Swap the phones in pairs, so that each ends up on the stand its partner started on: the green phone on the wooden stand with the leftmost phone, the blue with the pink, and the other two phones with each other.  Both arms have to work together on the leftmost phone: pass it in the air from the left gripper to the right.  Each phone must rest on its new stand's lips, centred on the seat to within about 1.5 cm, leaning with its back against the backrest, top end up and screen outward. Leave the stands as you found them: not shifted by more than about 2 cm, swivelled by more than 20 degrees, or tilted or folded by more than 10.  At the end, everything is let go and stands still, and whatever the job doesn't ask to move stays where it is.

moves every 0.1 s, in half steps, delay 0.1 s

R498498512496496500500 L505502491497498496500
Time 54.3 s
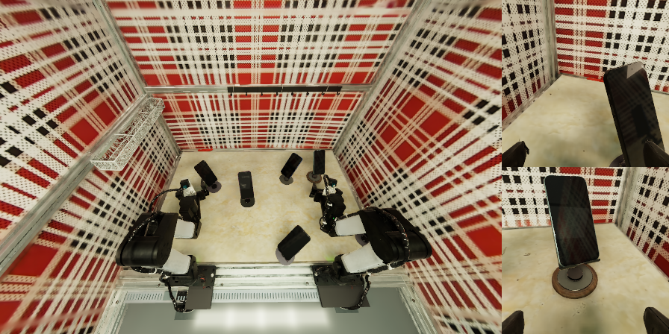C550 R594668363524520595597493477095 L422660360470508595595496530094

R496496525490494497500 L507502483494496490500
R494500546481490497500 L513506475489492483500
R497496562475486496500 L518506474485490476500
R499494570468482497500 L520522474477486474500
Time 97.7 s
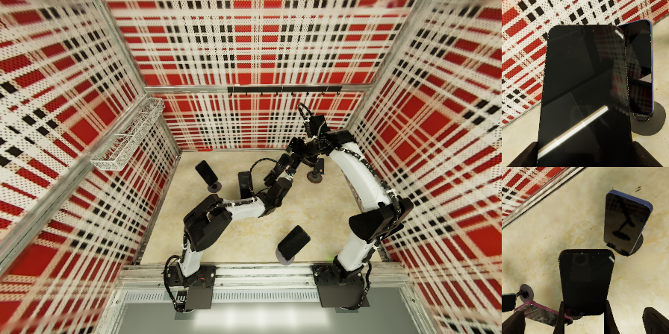C550 R549627376479583551585542467093 L533652369520527594583547469071

L503490499
L501494498
L501496498
hold
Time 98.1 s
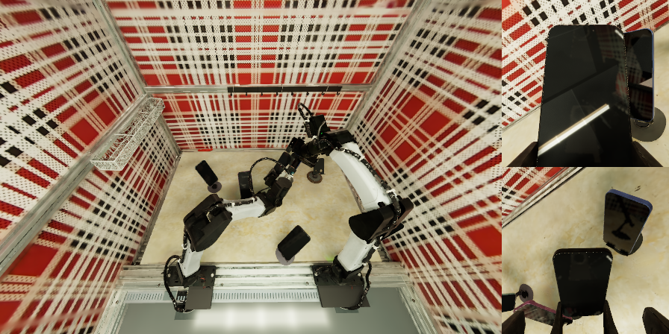C550 R549627376479583551585542467093 L533651369520525595584546470071

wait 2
R493514512
R488528523501500503500
R484548535502502505500
R478564542502502505500
R480566539
R479556536500500504500
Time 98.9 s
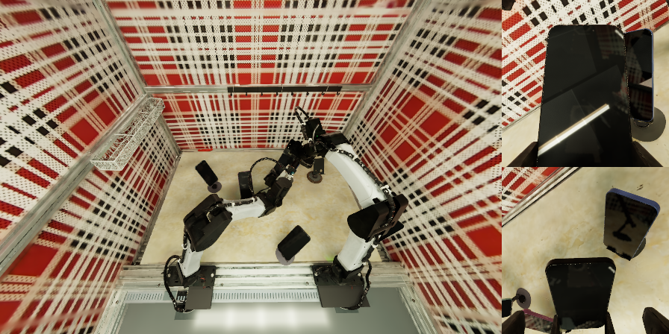C550 R548634380479584550584542466093 L533651369520525595584546470071

R484532526
R487514516
R490506506
R491504504
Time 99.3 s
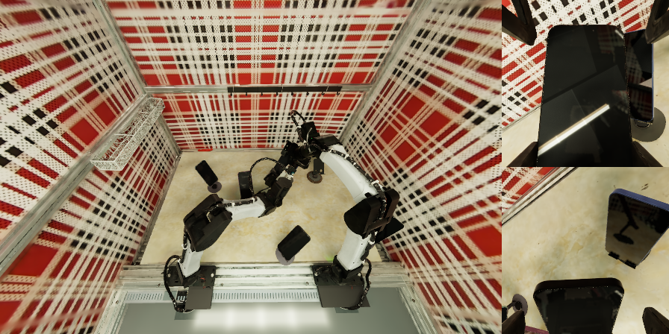C550 R546639383479584550584542466093 L533651369520525595584546470071

R492506503
R493506501
R493506501
R494506499
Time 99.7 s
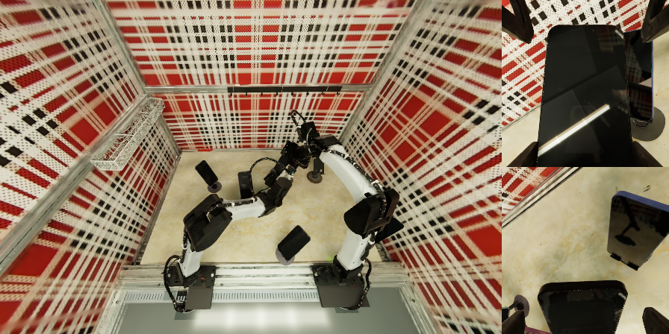C550 R546639384478583551584542466093 L533652369520526595584546470071

R494508503
R494514508
R493520512
R493526517
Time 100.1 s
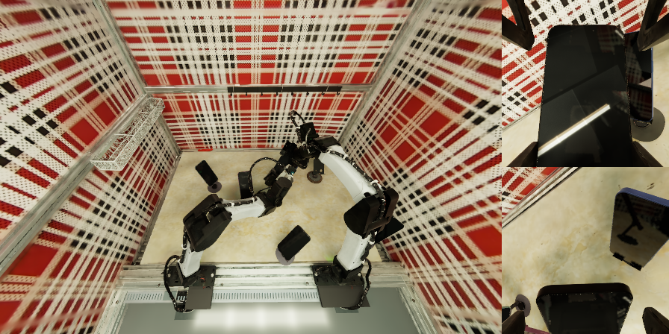C550 R545640384477583551584543466093 L533651369521525595584546470071

R494528515
R495528513
R497518510
R499508506
